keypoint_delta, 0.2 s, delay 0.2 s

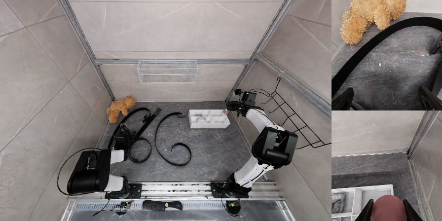R 496 600 569, 7 62 78, 100 -1 -8, 43. L -292 736 400, -24 51 83, 97 5 25, 94. Camera 798, 0 76 65, 100 0 0

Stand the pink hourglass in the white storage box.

R495508519493502494473504503 L500500500
